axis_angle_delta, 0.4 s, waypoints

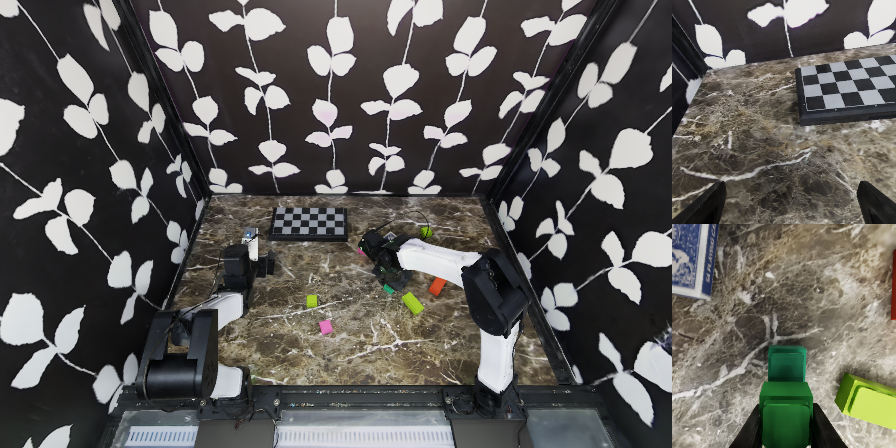R 329 -112 52, 26 -22 -94, -63 -78 1, 31. L 384 316 120, 89 4 -46, -2 -99 -13, 93. Camera -136 81 884, 64 -1 -77, 0 -100 2

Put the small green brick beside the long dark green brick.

right position: -0.2 -0.4 -0.6; rotation: 0.00 0.99 0.15 0.8; gripper: 1.7
left position: 0.0 0.0 0.0
